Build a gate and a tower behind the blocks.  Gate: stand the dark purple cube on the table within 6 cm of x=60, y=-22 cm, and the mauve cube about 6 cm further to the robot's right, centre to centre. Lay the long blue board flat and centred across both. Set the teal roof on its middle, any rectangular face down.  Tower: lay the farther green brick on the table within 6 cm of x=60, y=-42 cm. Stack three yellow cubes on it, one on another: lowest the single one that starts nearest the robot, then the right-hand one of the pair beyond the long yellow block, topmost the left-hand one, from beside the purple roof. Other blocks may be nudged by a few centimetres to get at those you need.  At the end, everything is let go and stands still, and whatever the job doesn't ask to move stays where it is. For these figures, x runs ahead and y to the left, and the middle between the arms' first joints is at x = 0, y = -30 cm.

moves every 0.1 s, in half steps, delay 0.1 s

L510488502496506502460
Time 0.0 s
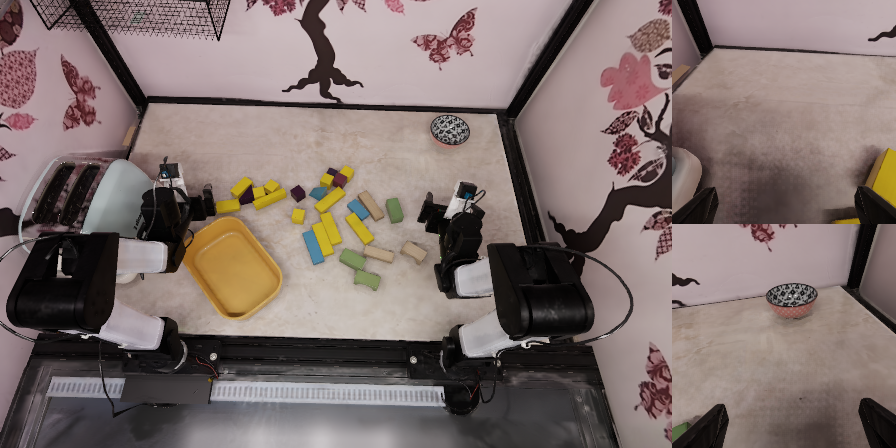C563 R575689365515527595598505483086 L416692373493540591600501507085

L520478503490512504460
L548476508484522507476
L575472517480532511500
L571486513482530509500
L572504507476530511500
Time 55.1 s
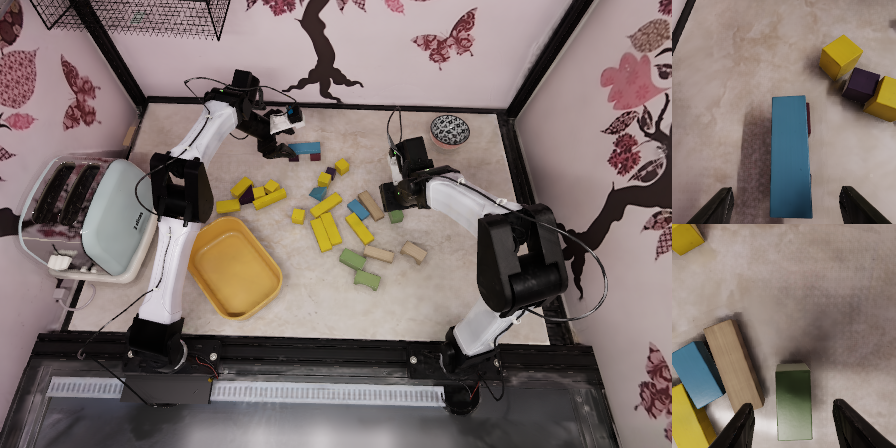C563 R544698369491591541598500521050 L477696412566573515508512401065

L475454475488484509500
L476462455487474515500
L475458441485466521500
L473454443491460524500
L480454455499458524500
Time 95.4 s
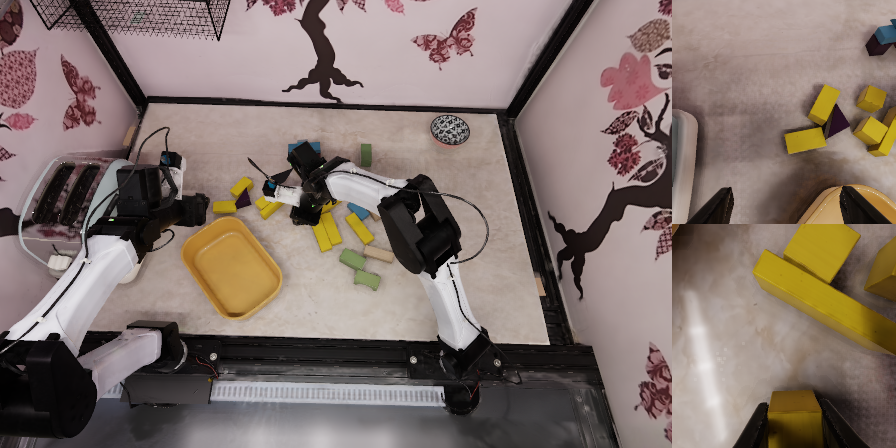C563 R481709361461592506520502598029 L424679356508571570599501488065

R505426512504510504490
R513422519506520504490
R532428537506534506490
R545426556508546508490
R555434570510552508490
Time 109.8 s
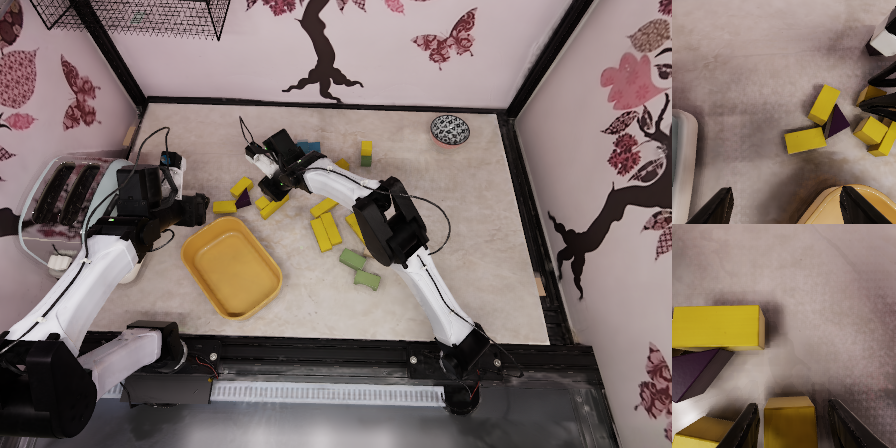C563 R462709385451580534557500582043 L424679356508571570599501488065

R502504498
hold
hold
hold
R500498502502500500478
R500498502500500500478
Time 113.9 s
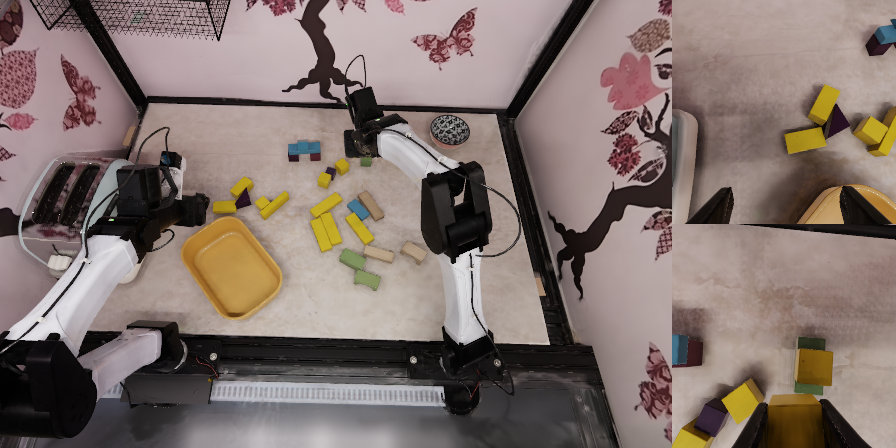C563 R524691406497583556600499508030 L424679356508571570599501488065

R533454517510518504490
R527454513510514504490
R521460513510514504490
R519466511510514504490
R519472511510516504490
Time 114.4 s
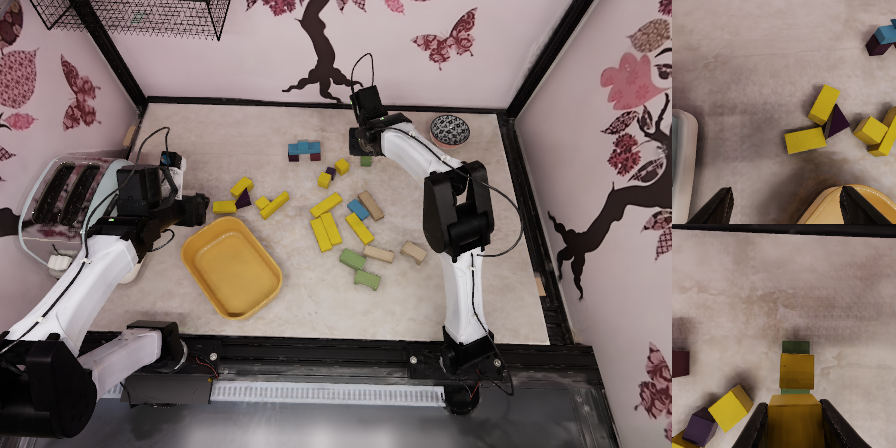C563 R527691407499583556600499503030 L424679356508571570599501488065

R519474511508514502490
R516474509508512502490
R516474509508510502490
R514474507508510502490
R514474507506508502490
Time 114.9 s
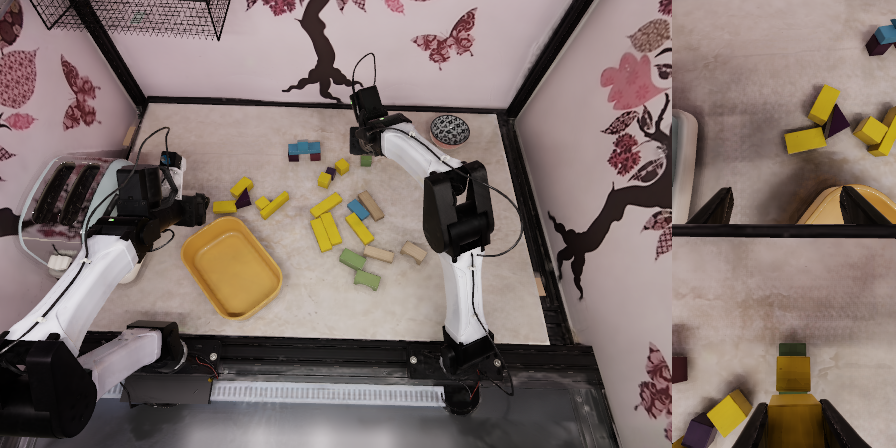C563 R527691407501582557600499500030 L424679356508571570599501488065

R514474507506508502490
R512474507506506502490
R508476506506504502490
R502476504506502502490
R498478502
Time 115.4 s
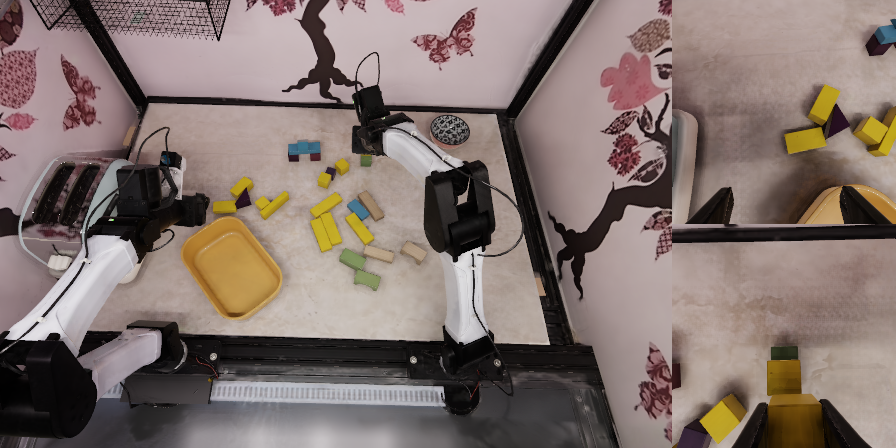C563 R529690408503582558600499496030 L424679356508571570599501488065

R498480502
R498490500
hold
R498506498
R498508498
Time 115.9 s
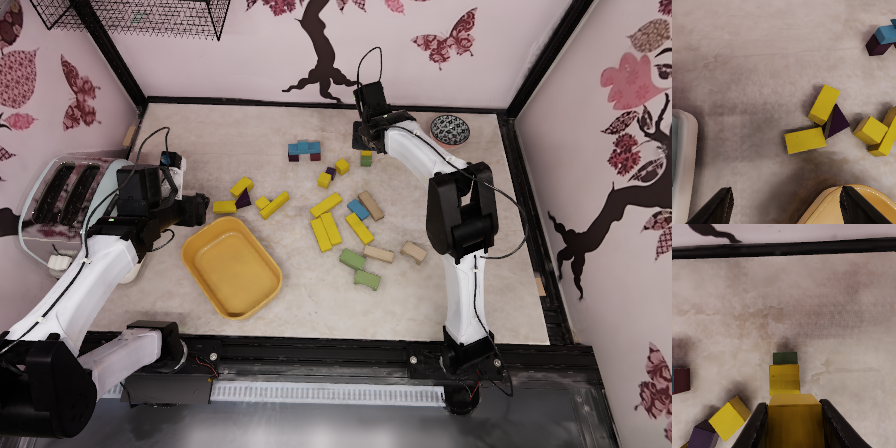C563 R529687409502580560600500496030 L424679356508571570599501488065

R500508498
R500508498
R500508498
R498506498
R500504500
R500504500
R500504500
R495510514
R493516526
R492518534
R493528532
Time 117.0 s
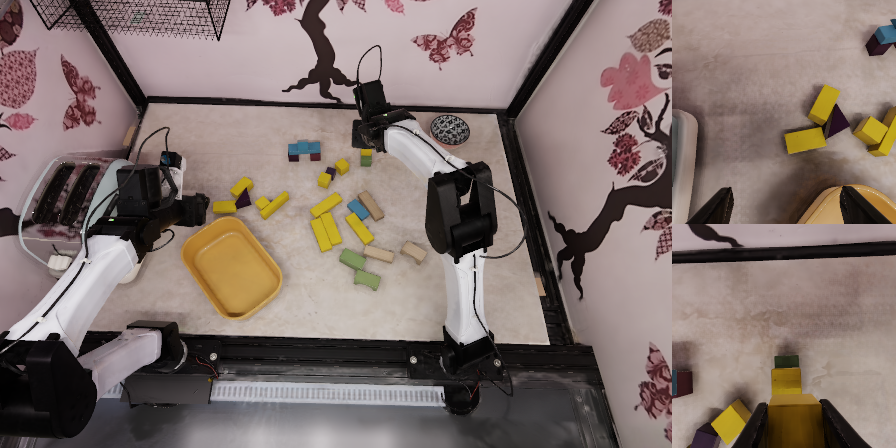C563 R528686411501578562600501496030 L424679356508571570599501488065

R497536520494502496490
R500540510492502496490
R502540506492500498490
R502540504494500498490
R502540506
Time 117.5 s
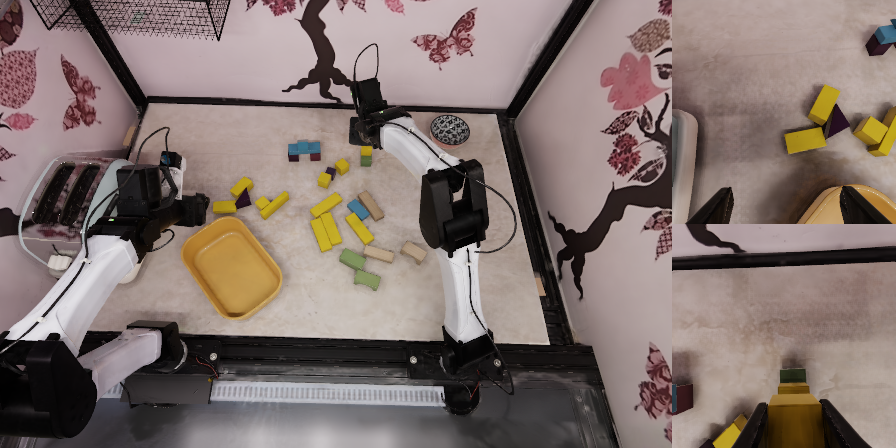C563 R527688413502579561600501496030 L424679356508571570599501488065

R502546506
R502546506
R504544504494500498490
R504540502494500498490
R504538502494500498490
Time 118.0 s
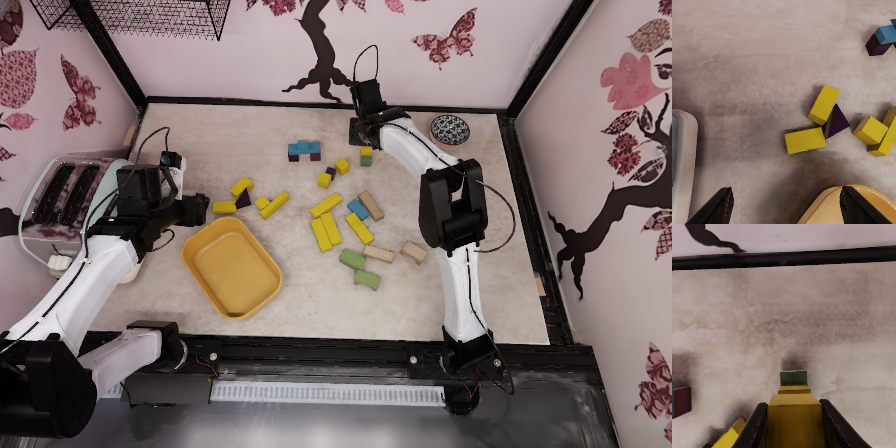C563 R527689414502579562600501496030 L424679356508571570599501488065

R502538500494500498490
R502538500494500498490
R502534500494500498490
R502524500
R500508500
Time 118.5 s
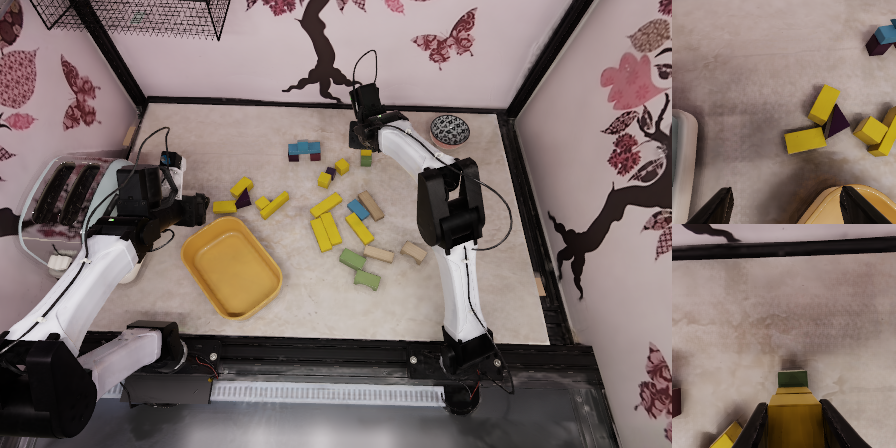C563 R528694414503580560600500496030 L424679356508571570599501488065

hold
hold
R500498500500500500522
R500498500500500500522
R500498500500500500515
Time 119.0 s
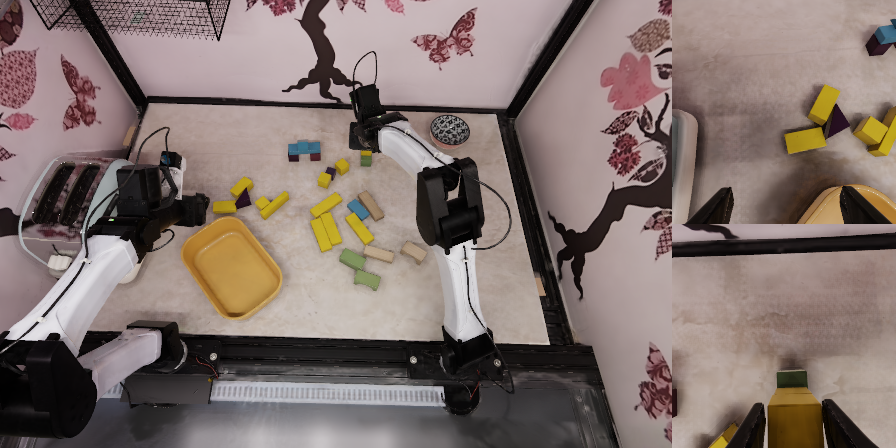C563 R528694414503580560600500496050 L424679356508571570599501488066

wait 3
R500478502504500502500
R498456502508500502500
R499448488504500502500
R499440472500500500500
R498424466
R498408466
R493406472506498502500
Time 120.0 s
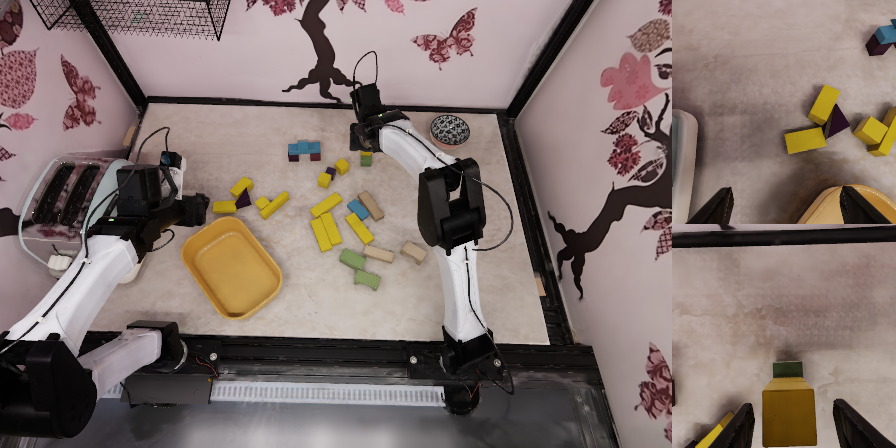C563 R529692412503582557600499496050 L424679356508571570599501488066

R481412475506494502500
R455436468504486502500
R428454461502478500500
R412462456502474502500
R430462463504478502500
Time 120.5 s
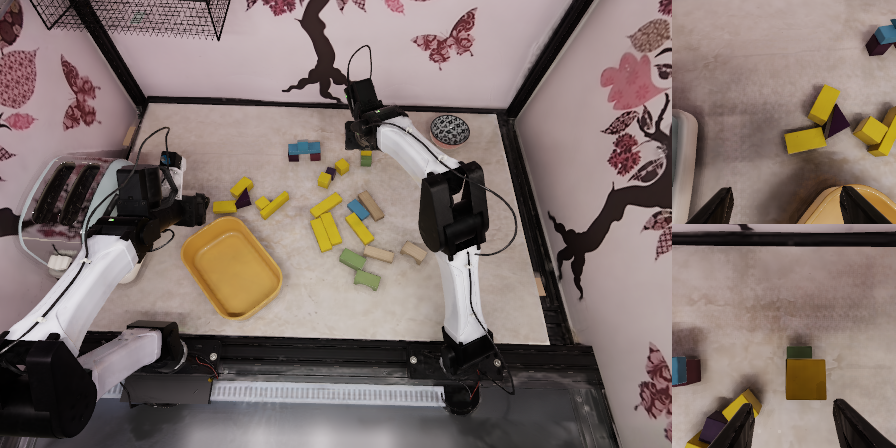C563 R521687406499583556600499503050 L424679356508571570599501488066

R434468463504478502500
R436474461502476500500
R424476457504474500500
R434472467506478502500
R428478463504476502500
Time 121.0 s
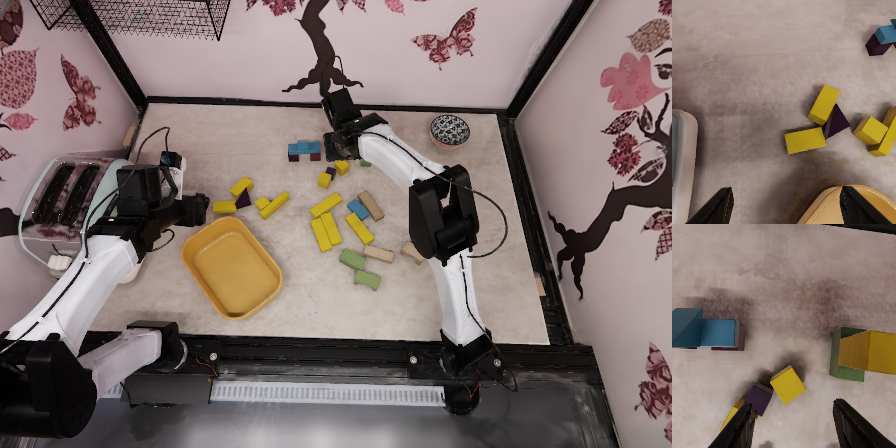C563 R508690399492584553599498517050 L424679356508571570599501488066

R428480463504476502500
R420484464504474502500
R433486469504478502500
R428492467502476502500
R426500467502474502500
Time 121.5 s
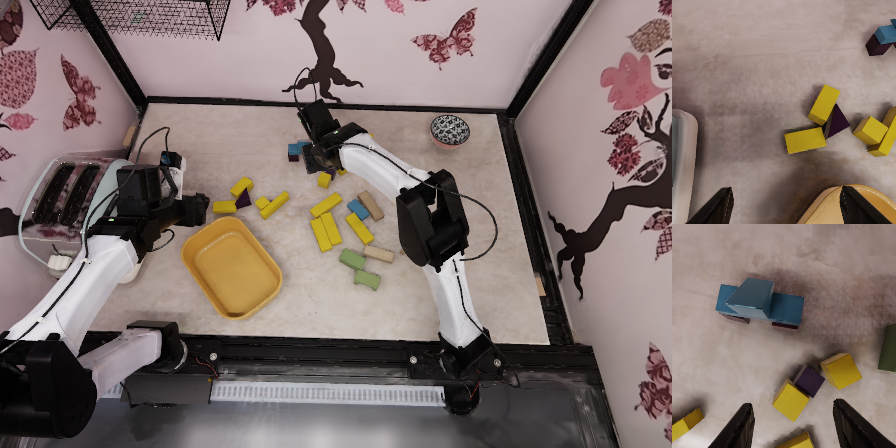C563 R495690392485585551595499530050 L424679356508571570599501488066

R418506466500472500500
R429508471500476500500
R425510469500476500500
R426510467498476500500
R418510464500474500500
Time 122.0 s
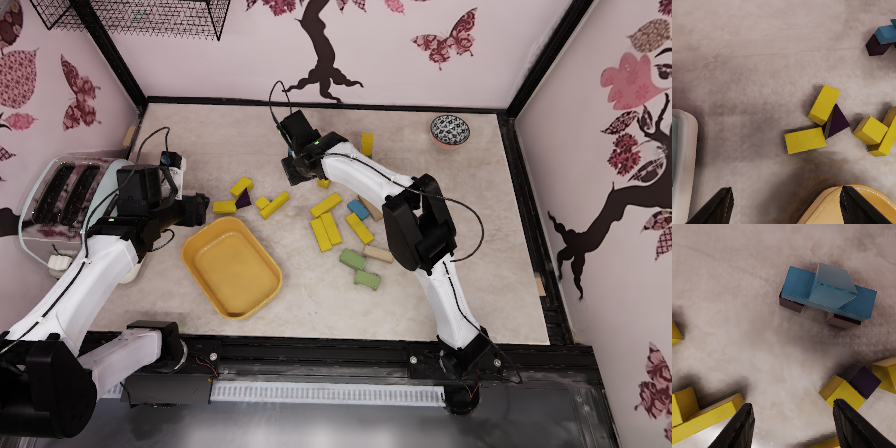C563 R482693387478585548590499543050 L424679356508571570599501488066

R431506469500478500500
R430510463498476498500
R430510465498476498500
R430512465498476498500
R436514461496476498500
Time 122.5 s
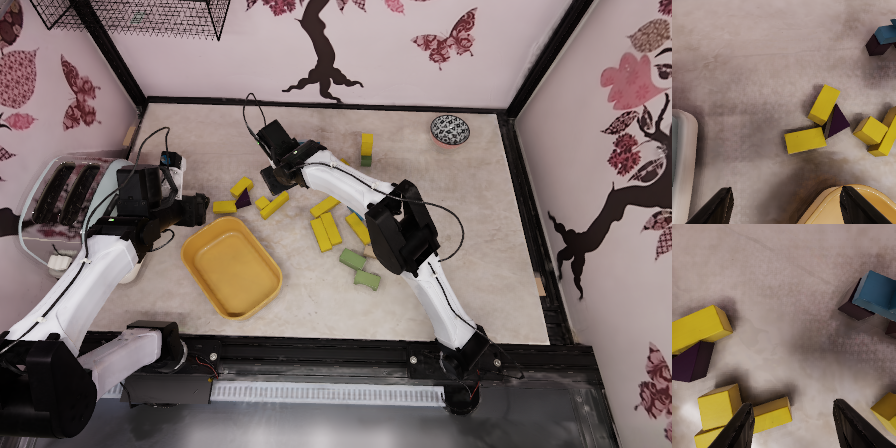C563 R469696381472585544584499555050 L424679356508571570599501488066

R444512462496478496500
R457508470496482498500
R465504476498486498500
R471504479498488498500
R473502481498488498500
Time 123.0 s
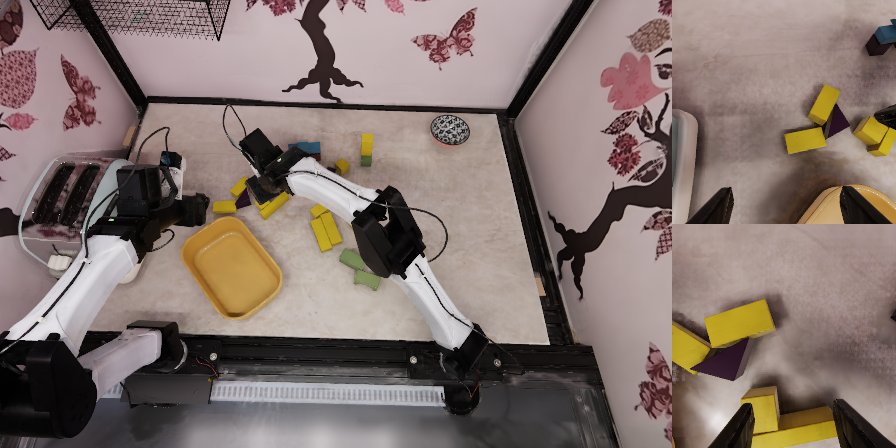C563 R461698377468586540578500562050 L424679356508571570599501488066

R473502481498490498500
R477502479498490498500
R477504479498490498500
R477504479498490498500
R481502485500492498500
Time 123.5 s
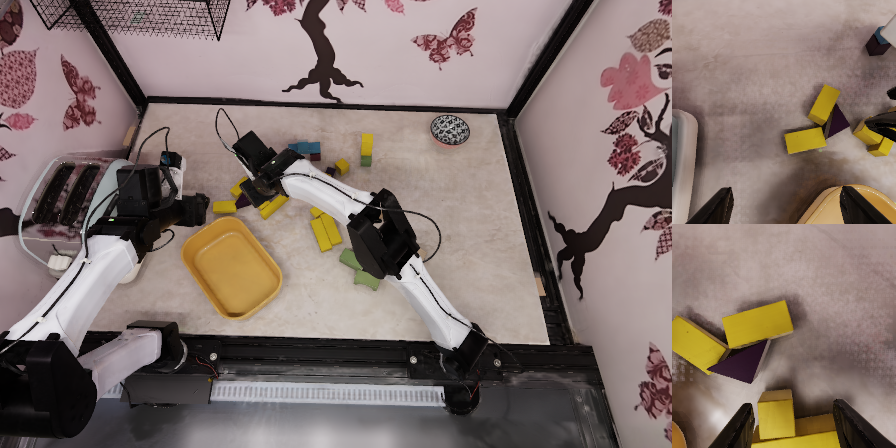C563 R458699376467587538576500565050 L424679356508571570599501488066

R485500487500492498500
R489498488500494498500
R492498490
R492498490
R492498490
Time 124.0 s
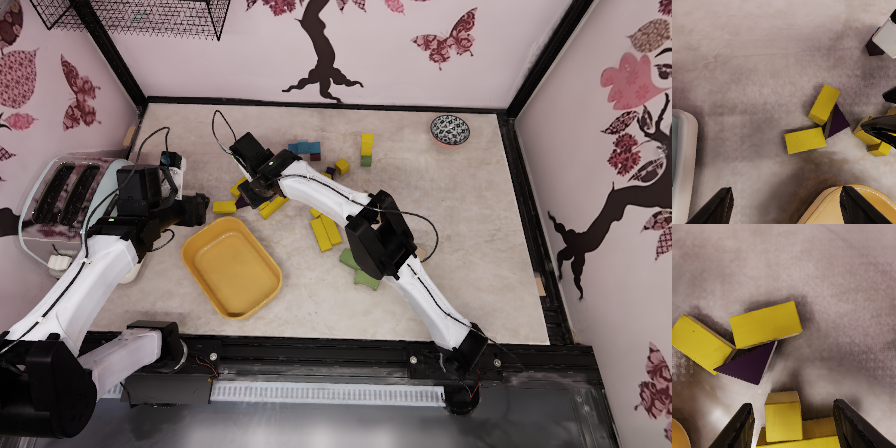C563 R456700375467587537575500566050 L424679356508571570599501488066

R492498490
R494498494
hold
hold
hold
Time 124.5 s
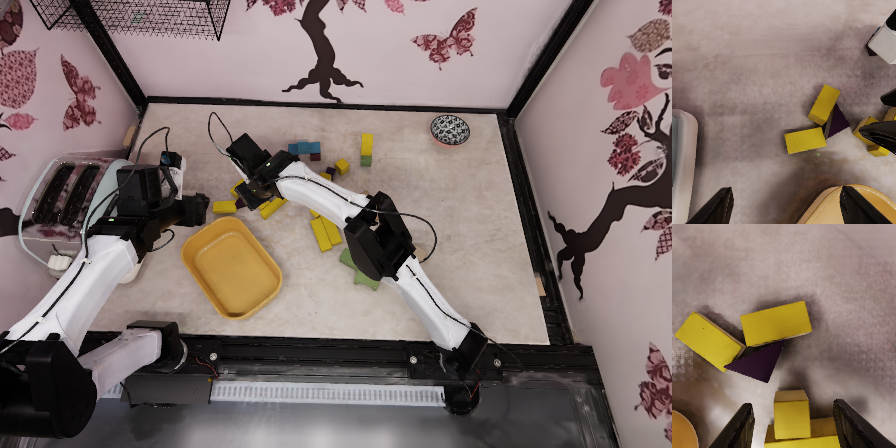C563 R455699374467587537574500568050 L424679356508571570599501488066

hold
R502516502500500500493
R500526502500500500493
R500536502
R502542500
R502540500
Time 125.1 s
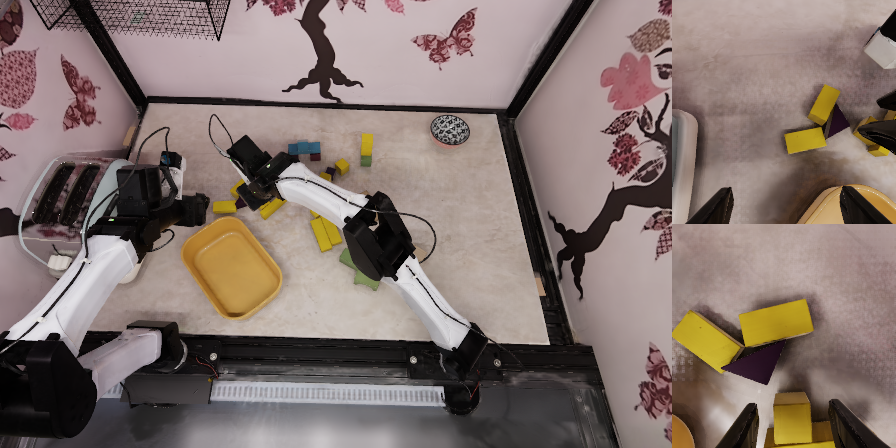C563 R455702374467587536573499568044 L424679356508571570599501488066

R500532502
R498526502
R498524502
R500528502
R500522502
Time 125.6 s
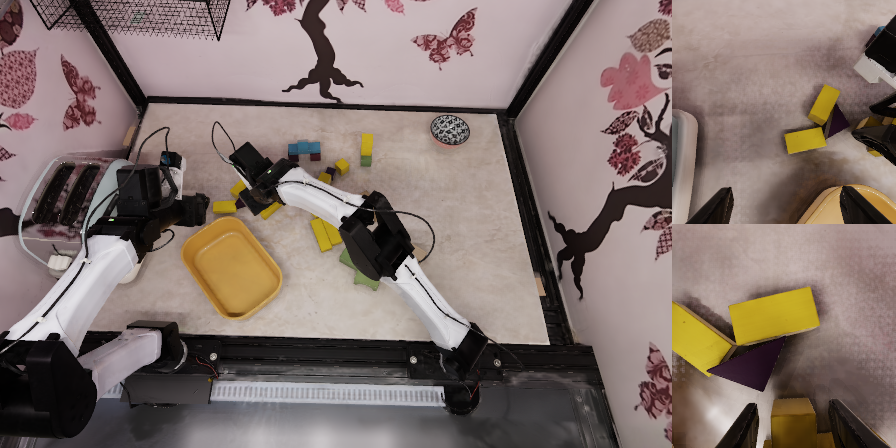C563 R455706374467587536573499568044 L424679356508571570599501488066

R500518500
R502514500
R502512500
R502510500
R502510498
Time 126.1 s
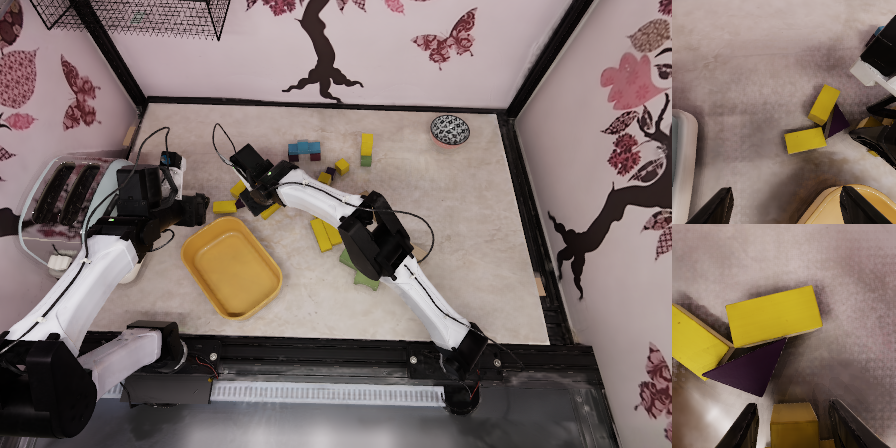C563 R455707374467587537573500568044 L424679356508571570599501488066

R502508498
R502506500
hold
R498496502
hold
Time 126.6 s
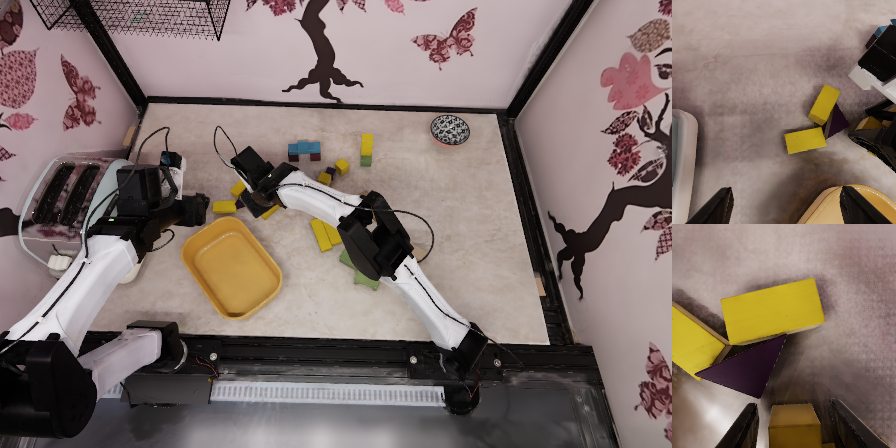C563 R455709373467587536573499568044 L424679356508571570599501488066

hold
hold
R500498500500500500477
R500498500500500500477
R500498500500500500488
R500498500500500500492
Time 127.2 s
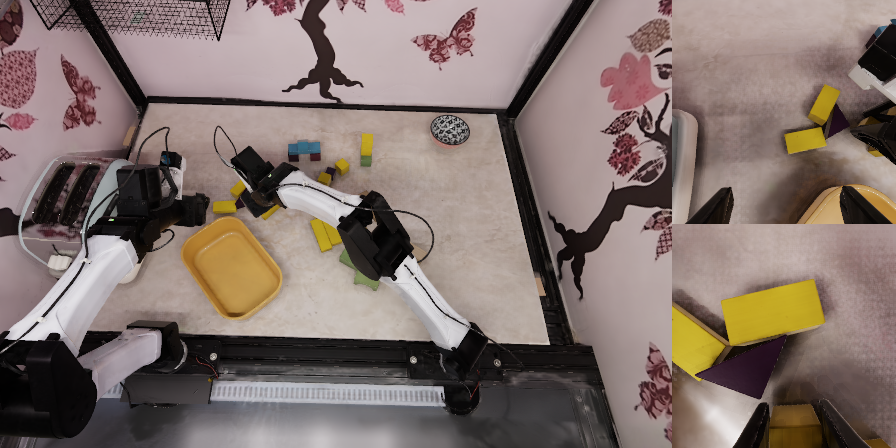C563 R455709374467587537573499568029 L424679356508571570599501488066

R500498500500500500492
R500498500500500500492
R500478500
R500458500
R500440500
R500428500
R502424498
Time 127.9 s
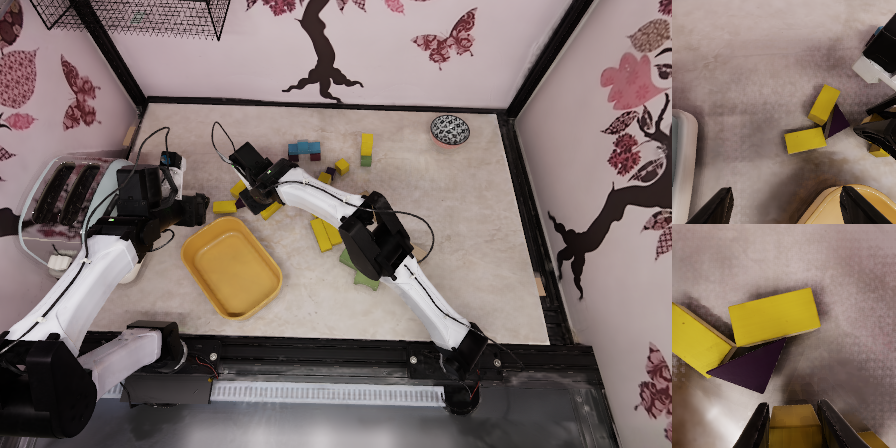C563 R455704374467587537573500568029 L424679356508571570599501488066

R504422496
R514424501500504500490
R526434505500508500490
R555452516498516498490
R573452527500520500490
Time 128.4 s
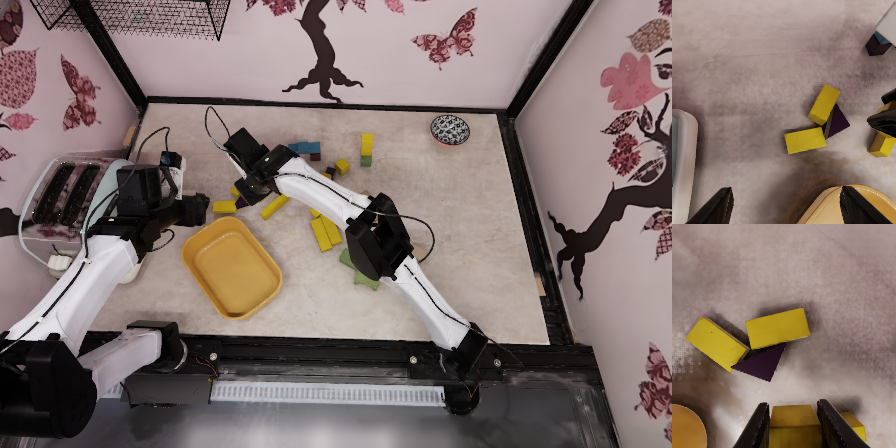C563 R456696374468588536574499568029 L424679356508571570599501488066

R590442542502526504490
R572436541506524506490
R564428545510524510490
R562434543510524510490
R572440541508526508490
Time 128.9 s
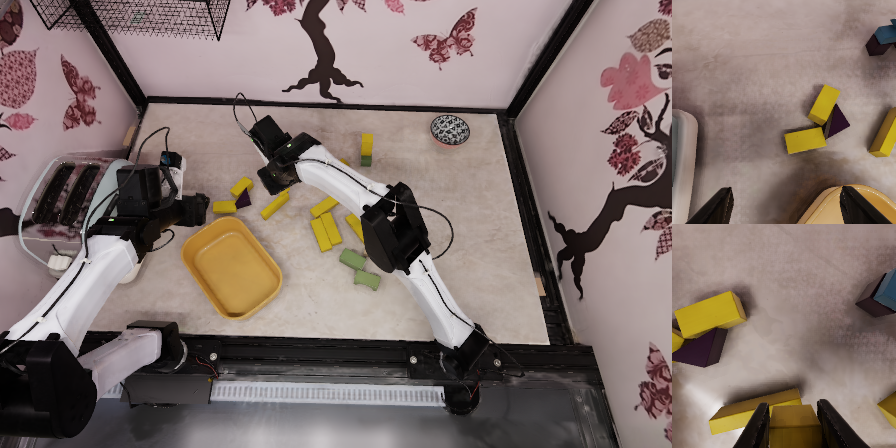C563 R471694380475589537582500557029 L424679356508571570599501488066

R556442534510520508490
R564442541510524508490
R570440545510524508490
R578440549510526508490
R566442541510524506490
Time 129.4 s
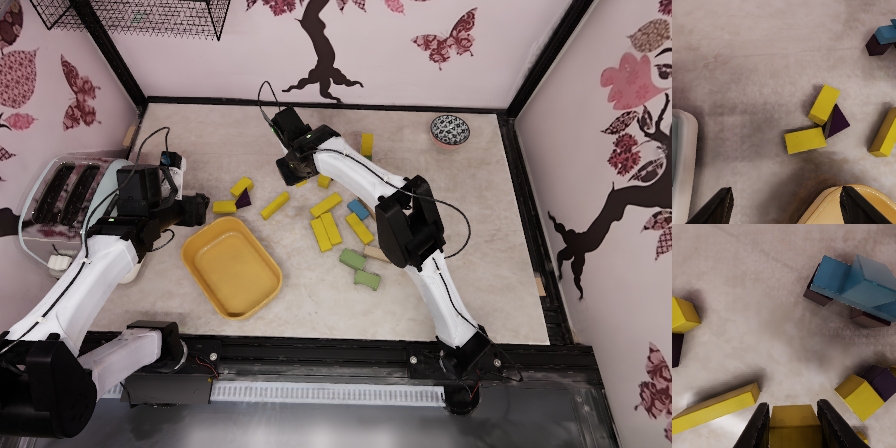C563 R484693387479589540588500547029 L424679356508571570599501488066

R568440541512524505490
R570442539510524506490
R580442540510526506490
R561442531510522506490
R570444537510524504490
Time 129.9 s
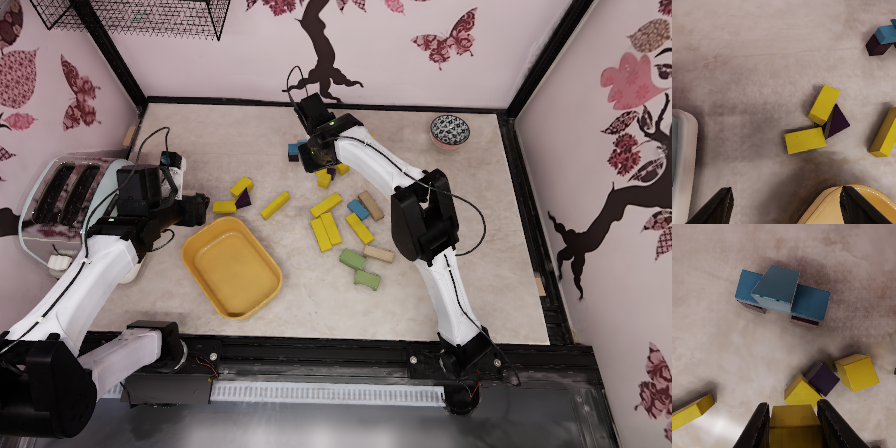C563 R497690394484589543594500535029 L424679356508571570599501488066

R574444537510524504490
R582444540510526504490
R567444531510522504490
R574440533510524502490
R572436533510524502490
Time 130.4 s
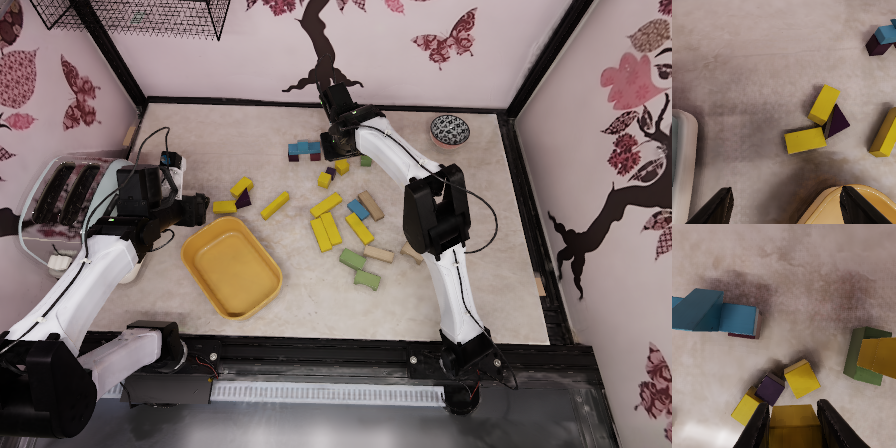C563 R509690401489588545597500523029 L424679356508571570599501488066

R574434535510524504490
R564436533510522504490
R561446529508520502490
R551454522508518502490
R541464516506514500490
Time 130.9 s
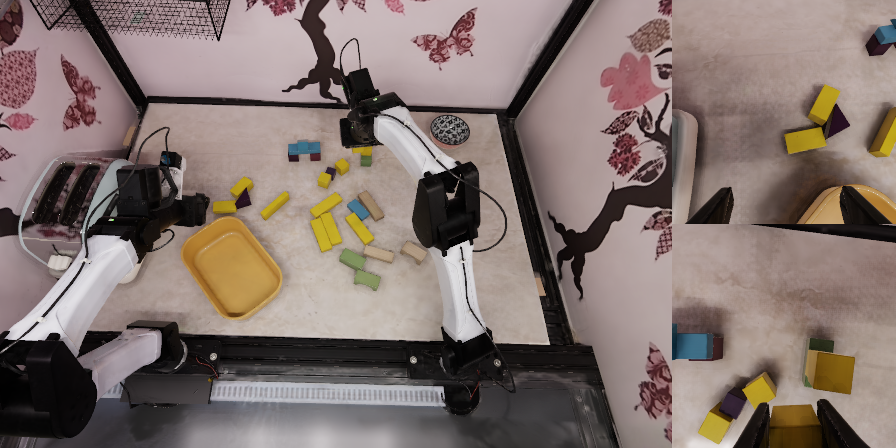C563 R521684408494587549599501512029 L424679356508571570599501488066

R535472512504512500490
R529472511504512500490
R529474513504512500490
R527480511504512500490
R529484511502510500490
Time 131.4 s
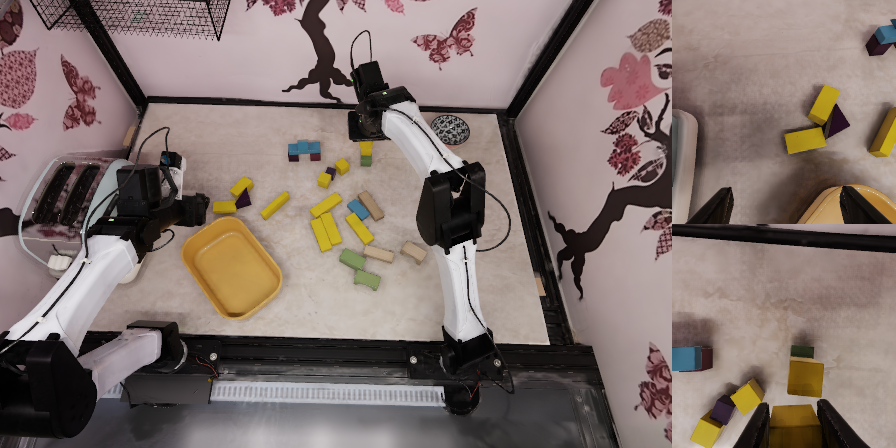C563 R525682409495586550600501508029 L424679356508571570599501488066

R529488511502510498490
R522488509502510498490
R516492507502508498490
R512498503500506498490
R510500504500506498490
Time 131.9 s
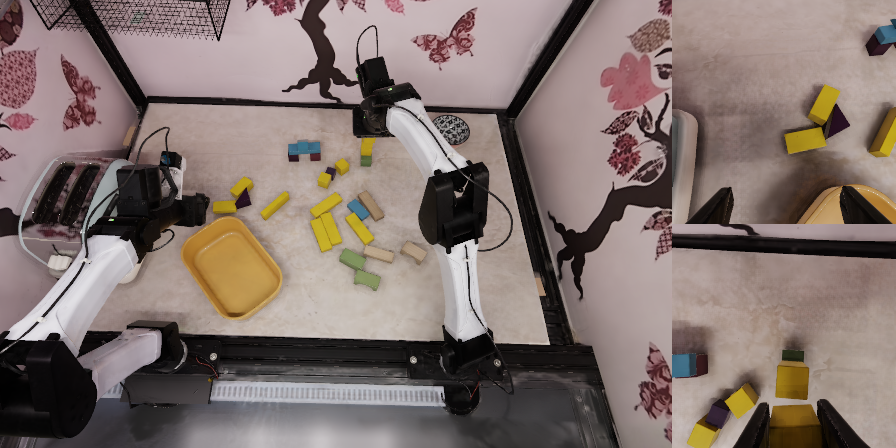C563 R527680410496586551600501506029 L424679356508571570599501488066

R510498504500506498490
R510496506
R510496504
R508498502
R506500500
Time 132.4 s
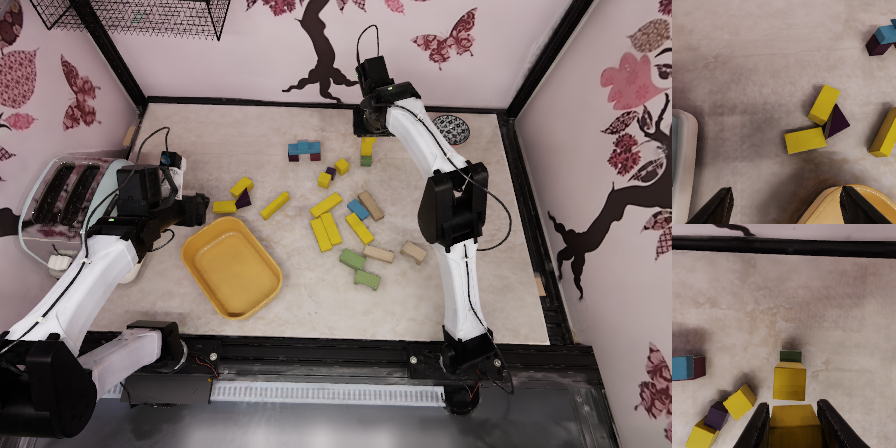C563 R528680411498586551600500504029 L424679356508571570599501488066

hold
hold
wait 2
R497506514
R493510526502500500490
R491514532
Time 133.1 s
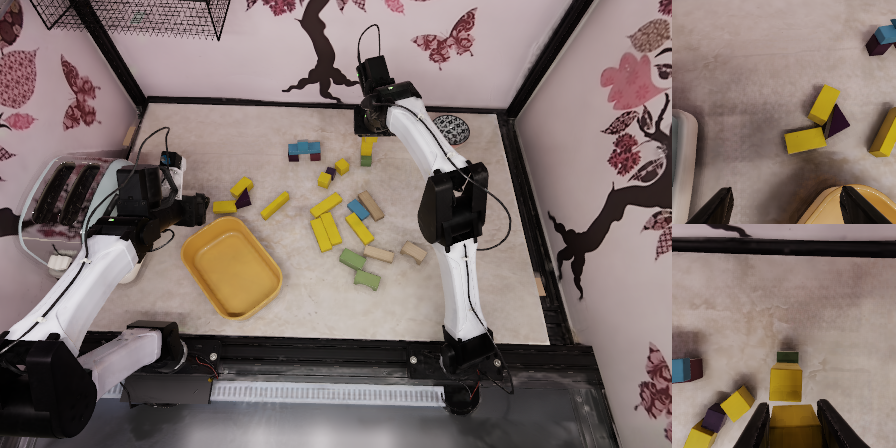C563 R529680412498586551600500503029 L424679356508571570599501488066

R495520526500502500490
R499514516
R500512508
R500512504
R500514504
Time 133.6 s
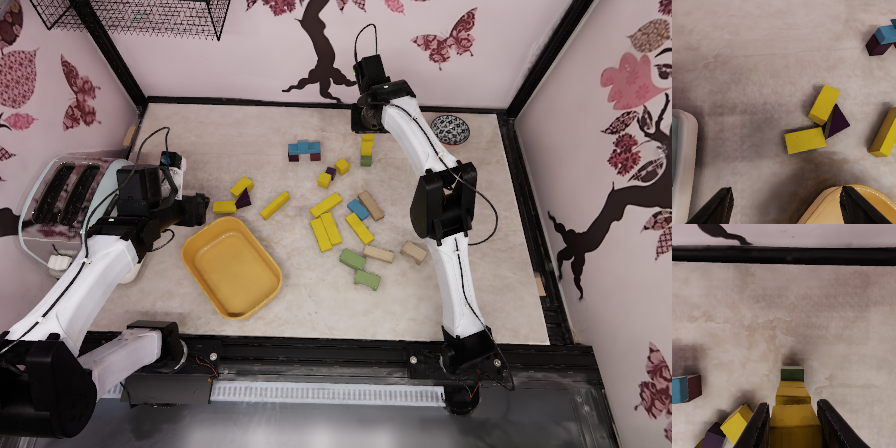C563 R528683416499586551600500502029 L424679356508571570599501488066

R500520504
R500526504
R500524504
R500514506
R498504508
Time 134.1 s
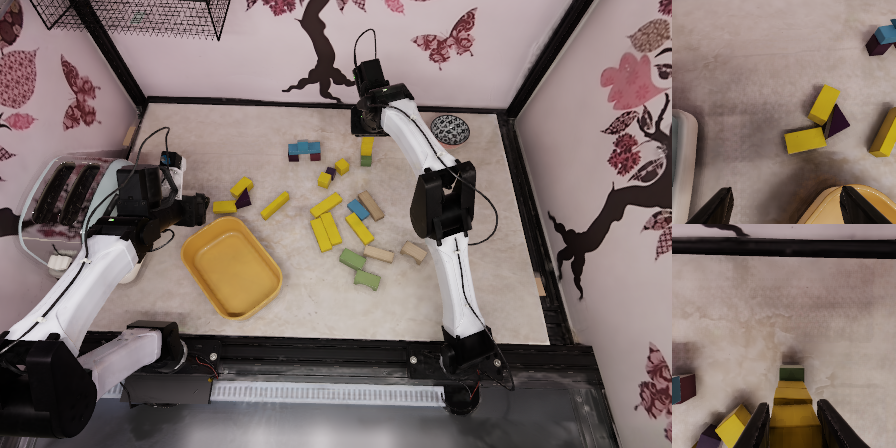C563 R528686416499586550600500502029 L424679356508571570599501488066

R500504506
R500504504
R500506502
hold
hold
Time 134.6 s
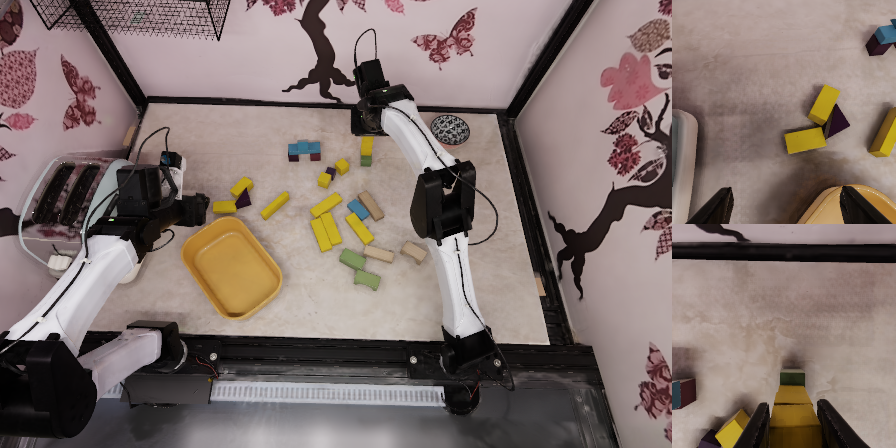C563 R528686417499585552600500502029 L424679356508571570599501488066

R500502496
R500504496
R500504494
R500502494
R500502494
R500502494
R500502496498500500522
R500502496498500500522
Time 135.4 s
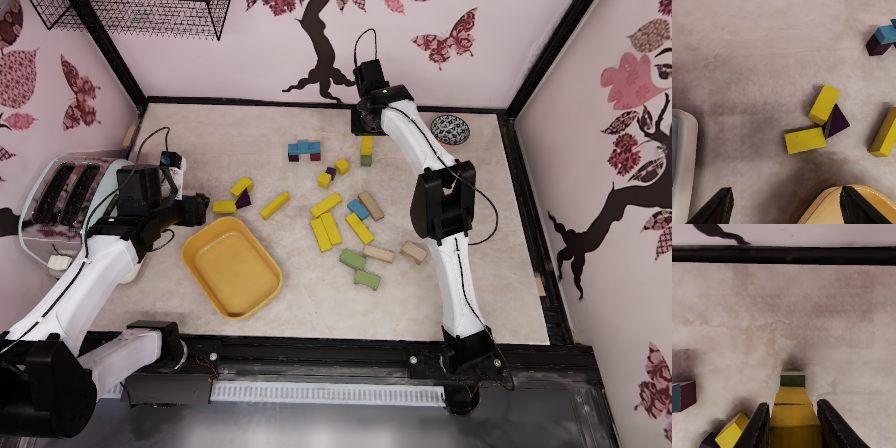C563 R528686417499585552600500502032 L424679356508571570599501488066

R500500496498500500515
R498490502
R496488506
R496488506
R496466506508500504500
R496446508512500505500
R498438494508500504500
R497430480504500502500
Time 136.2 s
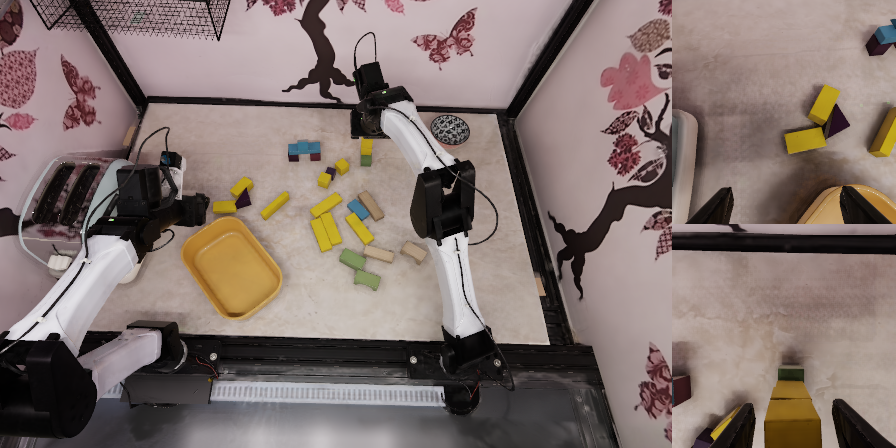C563 R528688416499587550600500502049 L424679356508571570599501488066

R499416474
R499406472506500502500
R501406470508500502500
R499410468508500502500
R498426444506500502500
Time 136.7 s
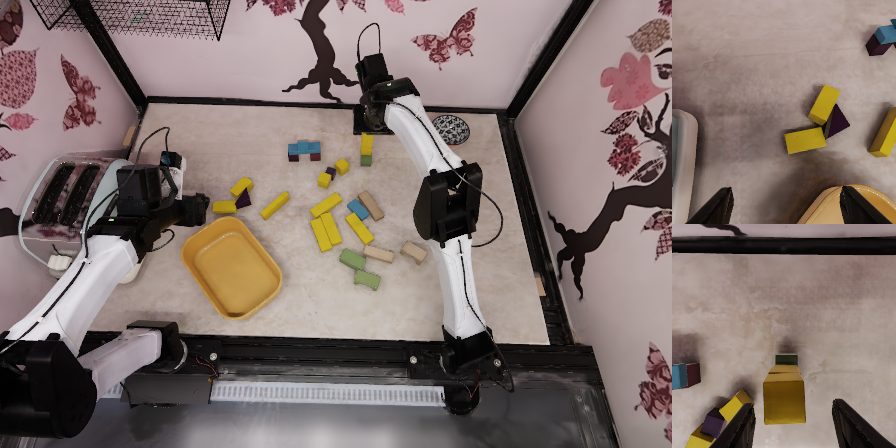C563 R529678412499587550600501501049 L424679356508571570599501488066

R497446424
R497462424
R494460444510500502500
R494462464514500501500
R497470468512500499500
